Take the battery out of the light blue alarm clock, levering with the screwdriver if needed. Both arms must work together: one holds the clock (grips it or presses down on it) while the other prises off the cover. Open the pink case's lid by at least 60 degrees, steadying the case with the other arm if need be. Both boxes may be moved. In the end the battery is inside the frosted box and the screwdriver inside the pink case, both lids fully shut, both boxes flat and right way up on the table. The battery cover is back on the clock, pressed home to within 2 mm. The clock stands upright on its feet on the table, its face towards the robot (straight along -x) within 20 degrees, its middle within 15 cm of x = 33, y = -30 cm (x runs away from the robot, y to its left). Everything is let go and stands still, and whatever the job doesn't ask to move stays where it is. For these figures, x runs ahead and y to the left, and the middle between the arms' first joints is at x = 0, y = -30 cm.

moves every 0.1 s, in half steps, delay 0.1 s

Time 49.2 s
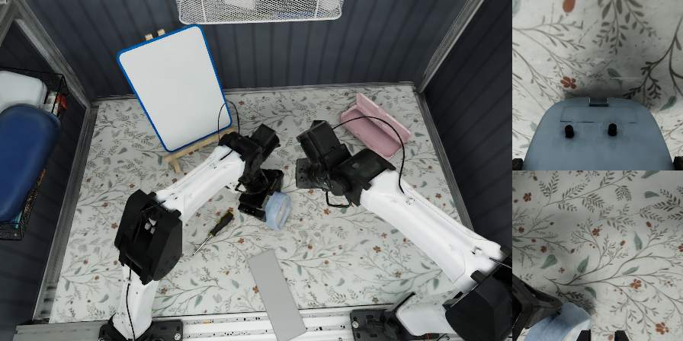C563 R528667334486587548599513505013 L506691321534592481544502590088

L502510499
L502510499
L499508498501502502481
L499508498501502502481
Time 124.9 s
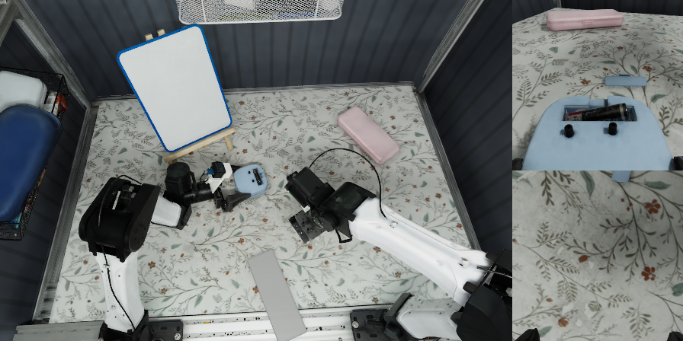C563 R532685309500596527585485551080 L487698342593519533533499406088

R481502413491514500500 L502506490
R486500426491512500500 L502506490
R487502428491514500500 L502506490
R489502427491516500500 L502506490
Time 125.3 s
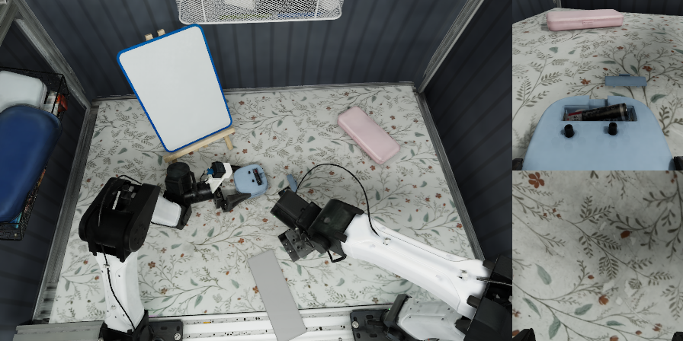C563 R526685298499597524587489549083 L487698342593519533533499406088

R480502415489514501500 L502506490
R488502430491512500500 L502506490
R489502431491514500500 L502506490
R484504431491514500500 L502506490
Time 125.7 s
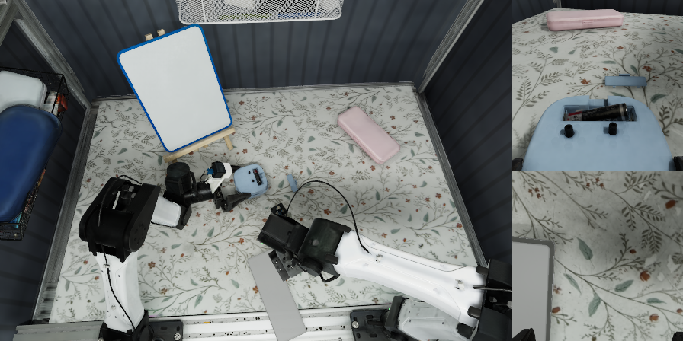C563 R520685287497598520588493546083 L487698342593519533533499406088

R478504424491512500500 L502506490
R482504437493512499500 L502506490
R486504448492514497506 L502506490
R488502456495512498506 L502506490
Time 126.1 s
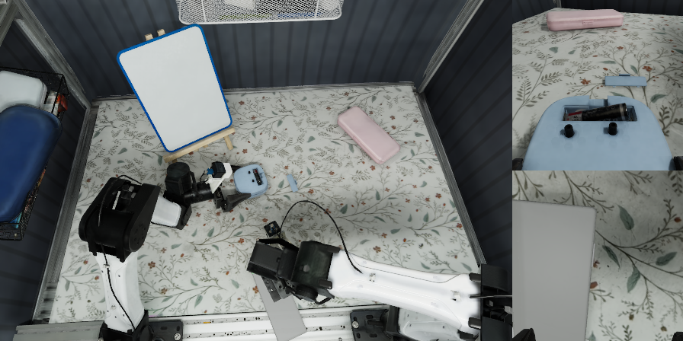C563 R515686276495599516590497544085 L487698342593519533533499406088

R488502461495510498500 L502506490
R491502466496508497500 L502506490
R493500474496508497500 L502506490
R496500480498506496500 L502506490
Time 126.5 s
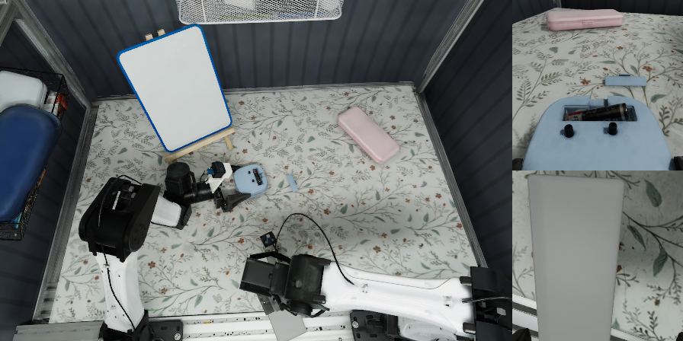C563 R512687270494599513591500541088 L487698342593519533533499406088

R498498483 L502506490
R499500485501504497500 L502506490
R500500487 L502506490
R500500487501504497500 L502506490
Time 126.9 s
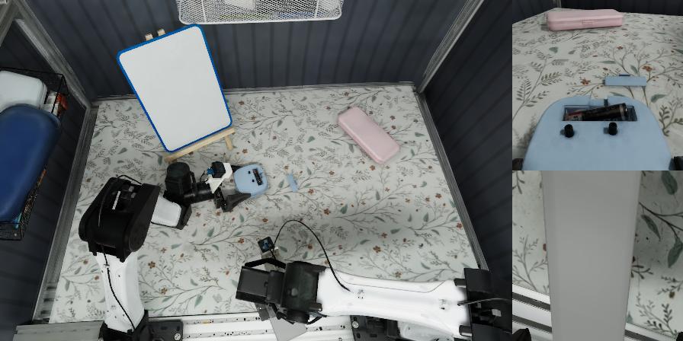C563 R511687267494599512592501540088 L487698342593519533533499406088

R499500489 L502506490
R500500496 L502506490
L502506490
R504496503 L502506490
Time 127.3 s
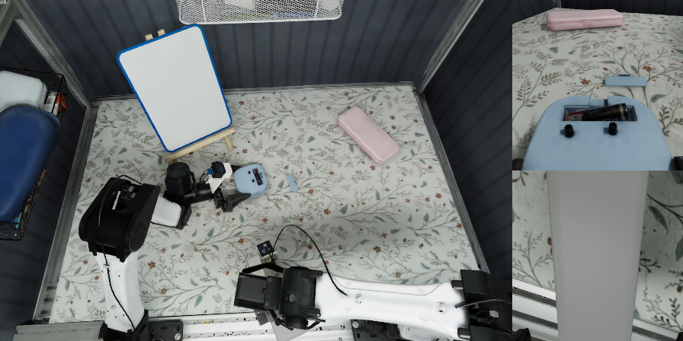C563 R510687265494599512592501539088 L487698342593519533533499406088

R504496503 L502506490
R504496503 L502506490
R505498502 L502506490
R507500501 L502506490
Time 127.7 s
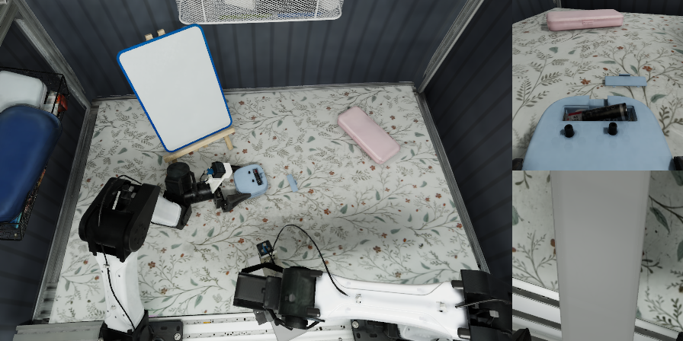C563 R509687265493599512592502538088 L487698342593519533533499406088

R507502501 L502506490
R506500503 L502506490
R505500504 L502506490
R502500504 L502506490
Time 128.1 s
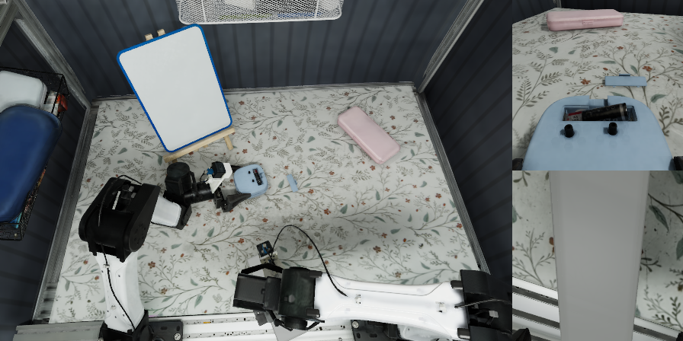C563 R510687265495599512592500539088 L487698342593519533533499406088

L502506490
L502506490
L502506490
L502506490
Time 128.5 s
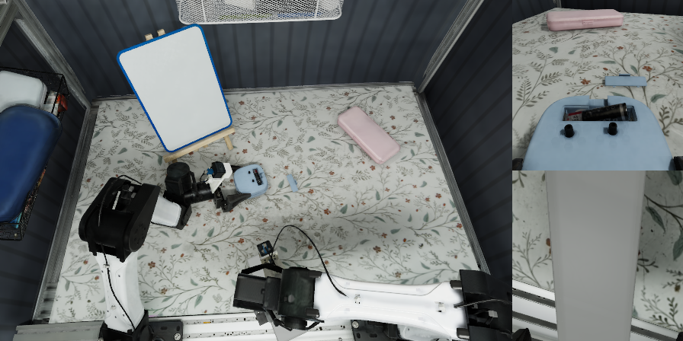C563 R510687266495599513592499539088 L487698342593519533533499406088

R495524503 L502506490
R490542503 L502506490
R490550503497502499500 L502506490
R493554504 L502506490
R493548504 L502506490
R493542504 L502506490
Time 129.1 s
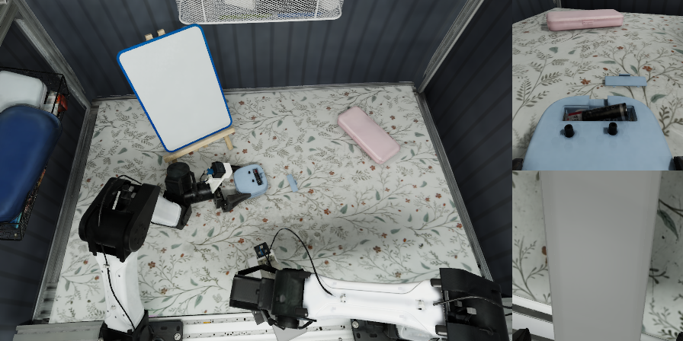C563 R509694266497599513592498538088 L487698342593519533533499406088

R496538502 L502506490
R497532504 L502506490
R502530504 L502506490
R502530504 L502506490
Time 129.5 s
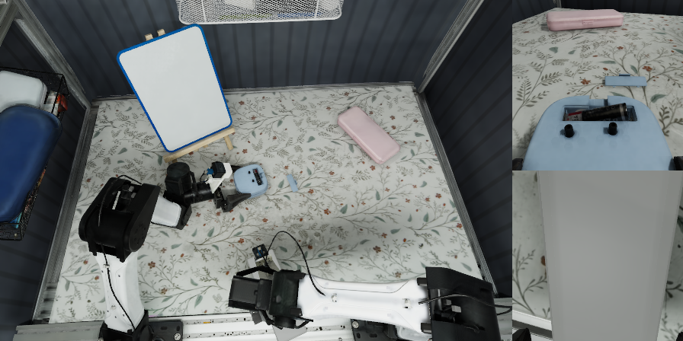C563 R507697266496599513592499538088 L487698342593519533533499406088

R504532503 L502506490
R505530504 L502506490
R506524503 L502506490
R505518502 L502506490
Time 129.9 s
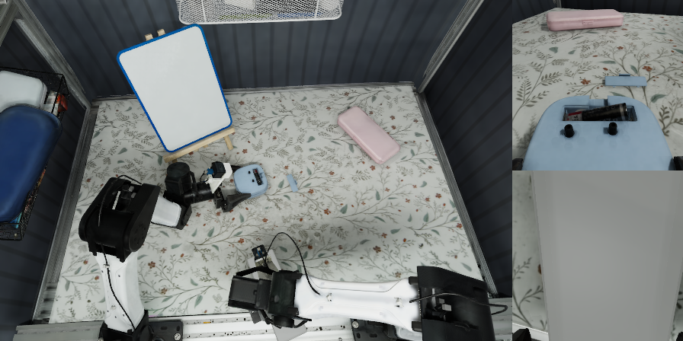C563 R507700266495599513593499538088 L487698342593519533533499406088

R507514501 L502506490
R509514500 L502506490
R509514500499500498495 L502506490
R511514499499500498495 L502506490
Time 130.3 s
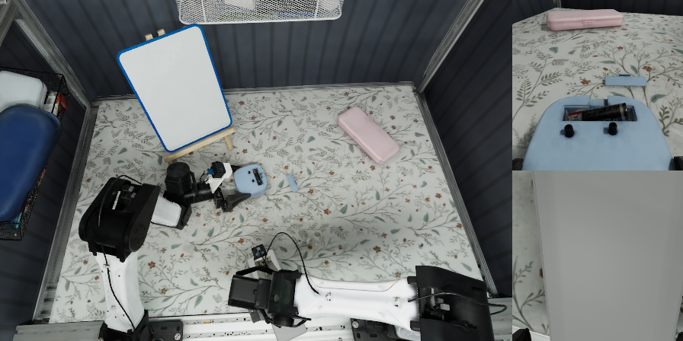C563 R507701266495599513593500538087 L487698342593519533533499406088

R509512500499500498492 L502506490
R505506502497500499492 L502506490
R500502500498500501492 L502506490
R499500498498500501492 L502506490
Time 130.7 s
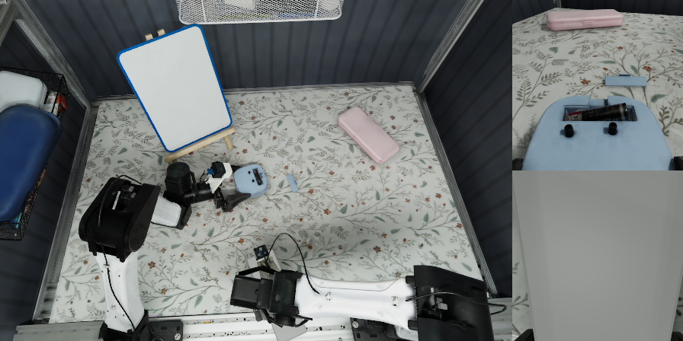C563 R508702267496599513593499537076 L487698342593519533533499406088

R500500496498498501492 L502506490
R500500496498498501492 L502506490
R501500497500498500495 L502506490
R501500497500498500495 L502506490
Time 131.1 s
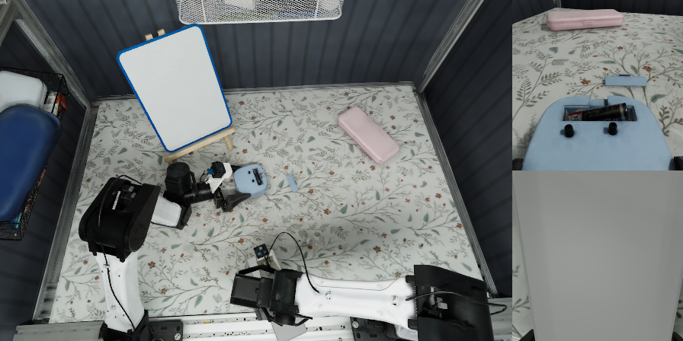C563 R508702267496599513593499537073 L487698342593519533533499406088

R501500497500498500506 L502506490
L502506490
L502506490
L502506490
L502506490
L502506490
L502506490
L502506490
L502506490
L502506490
R490498498494494510500 L502506490
R478494498490488519500 L502506490
R489490510485486528500 L502506490
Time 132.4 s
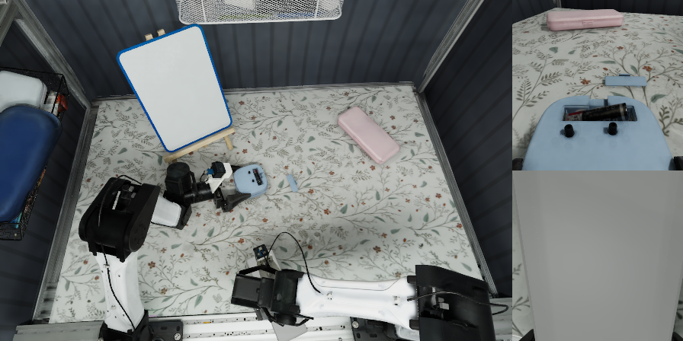C563 R508702267493599512592502540073 L487698342593519533533499406088

R501484520482490534500 L502506490
R512482527480490540500 L502506490
R518480529482492539500 L502506490
R518476529483490541500 L502506490
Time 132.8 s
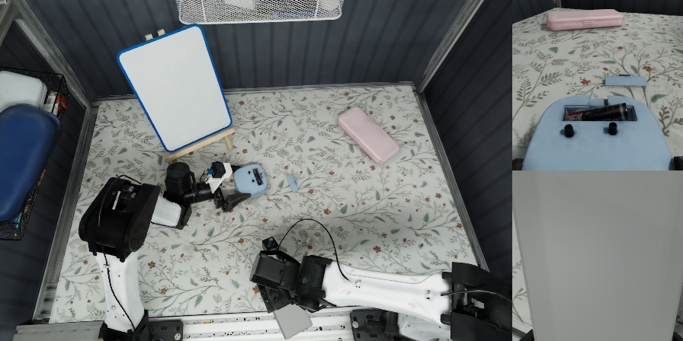C563 R512700271476597501589522541073 L487698342593519533533499406088

R517474527483488541500 L502506490
R515472528484488542500 L502506490
R512468527485488544500 L502506490
R512466527486488546500 L502506490
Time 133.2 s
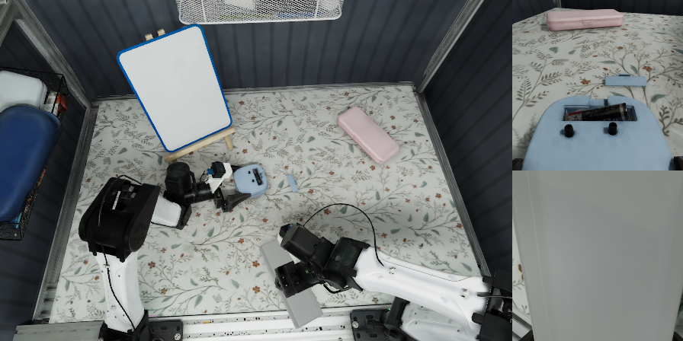C563 R519699277459591493583540538073 L487698342593519533533499406088

R510464528489488547500 L502506490
R511464530489488549500 L502506490
R511462530490486550500 L502506490
R513464534490488550500 L502506490
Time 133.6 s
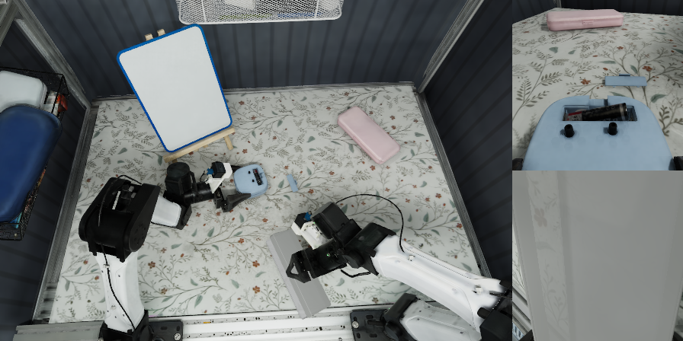C563 R524697283443581487574558533073 L487698342593519533533499406088

R516466530489488549500 L502506490
R517470527489488547500 L502506490
R516466530489490547500 L502506490
R513466538492494545500 L502506490
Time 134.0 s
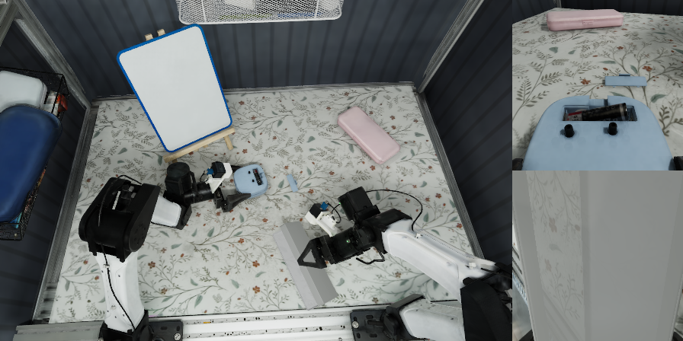C563 R530696288428567480562574526073 L487698342593519533533499406088

R510468540494498540500 L502506490
R508470537494500535500 L502506490
R501472527499498528500 L502506490
R500474525498500526500 L502506490
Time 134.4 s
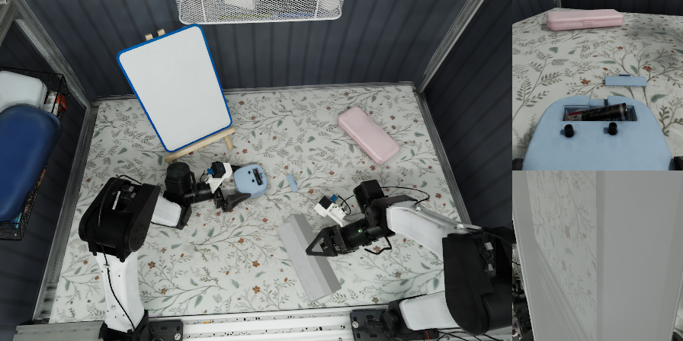C563 R533695292419555478551583521073 L487698342593519533533499406088

R501476522496500527500 L502506490
R503478528494502528500 L502506490
R502480526495504525500 L502506490
R501482524493502526500 L502506490
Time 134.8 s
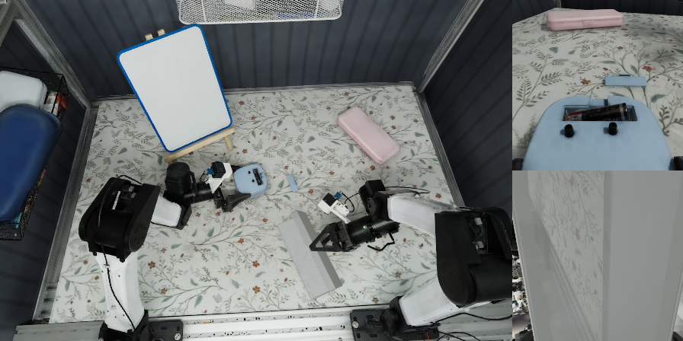C563 R535695294414546477543588517073 L487698342593519533533499406088

R503484523493502529500 L502506490
R504486525489504531500 L502506490
R503486519493504522500 L502506490
R501486511498502513500 L502506490
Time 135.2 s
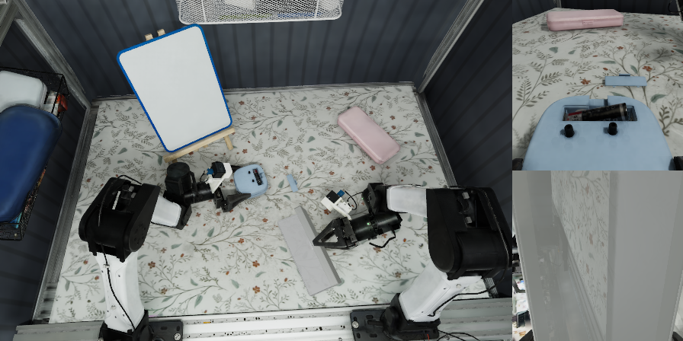C563 R535694296409534476532594512073 L487698342593519533533499406088

R500486509499500507500 L502506490
R498488510 L502506490
R499490512 L502506490
R498490513 L502506490
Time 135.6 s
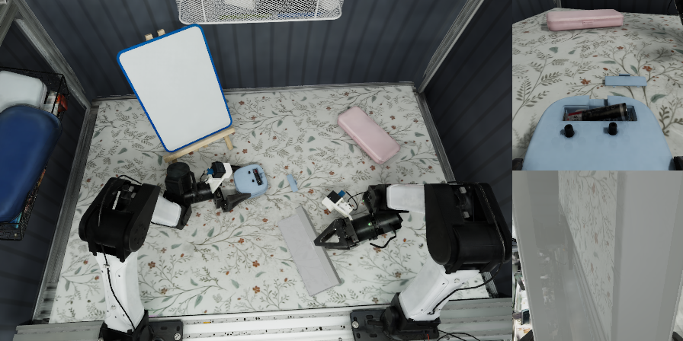C563 R536694296409533476531594513073 L487698342593519533533499406088

R499490512 L502506490
R499490507 L502506490
R499492503 L502506490
R497494499 L502506490
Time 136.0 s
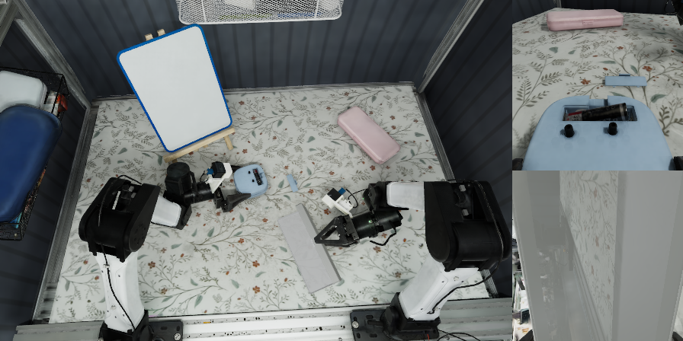C563 R536693297408532476530594513073 L487698342593519533533499406088

R497496499 L502506490
L502506490
L502506490
L502506490
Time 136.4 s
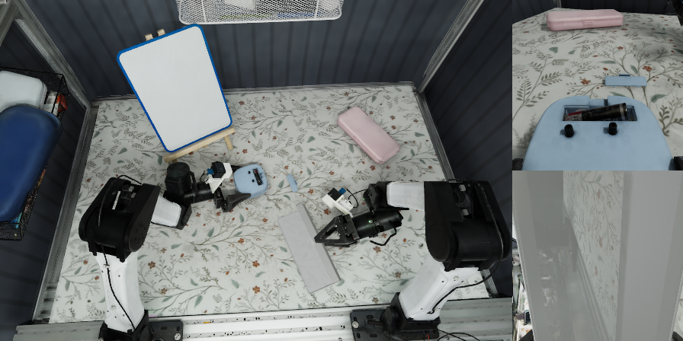C563 R535693297408531476529595512073 L487698342593519533533499406088

L502506490
R500500500499500498514 L502506490
R500500500499500498505 L502506490
L502506490
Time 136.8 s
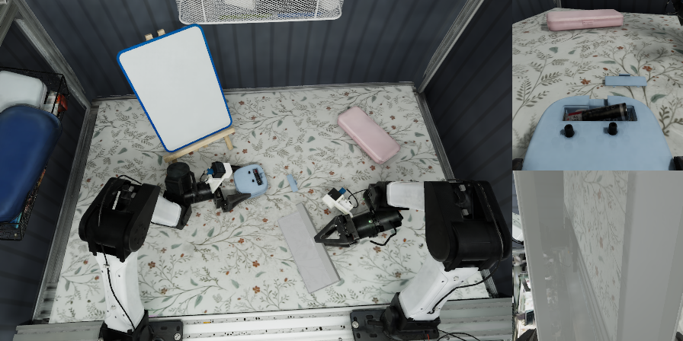C563 R535693297408531476529595512083 L487698342593519533533499406088

R500500500499500498495 L502506490
L502506490
L502506490
L502506490
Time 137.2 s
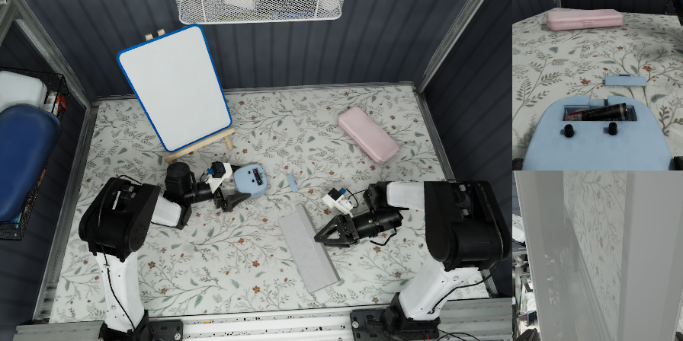C563 R535693297408531476529595510078 L487698342593519533533499406088

R501500502502500499511 L502506490
R500500500502500499511 L502506490
R500500500503500501507 L502506490
L502506490
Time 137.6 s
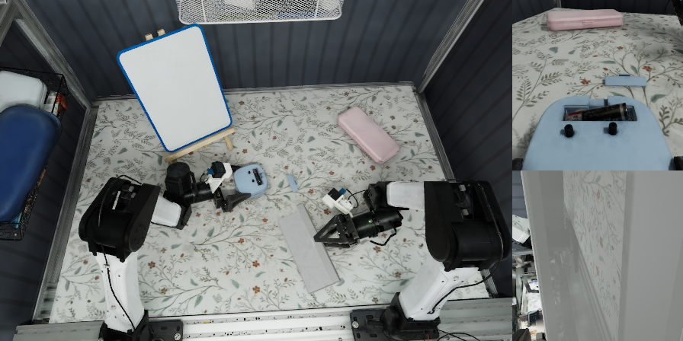C563 R535693297408531476530595510088 L487698342593519533533499406088

L502506490
L502506490
R500500500 L502506490
L502506490
R505502502 L502506490
R508502503 L502506490
R520500508 L502506490
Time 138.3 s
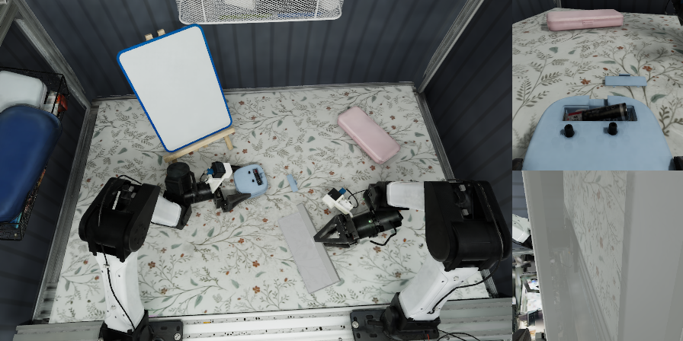C563 R536693298408531477529595511088 L487698342593519533533499406088

R531498511 L502506490
R543494513496498497500 L502506490
R549492508494496494500 L502506490
R540472506493494488500 L502506490
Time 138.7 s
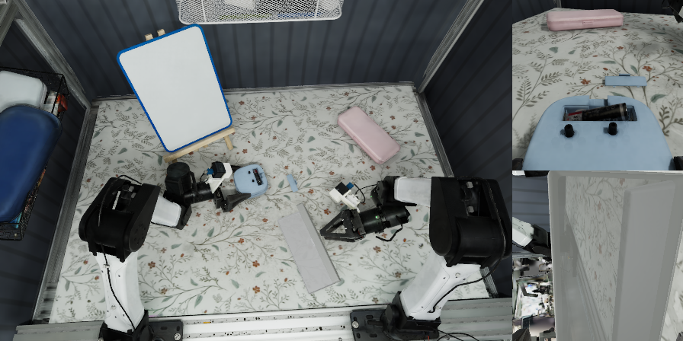C563 R541691303407531481529595515088 L487698342593519533533499406088

R526452507493492483500 L502506490
R497428515497492472495 L502506490
R475406525501494463495 L502506490
R451400531503498453492 L502506490
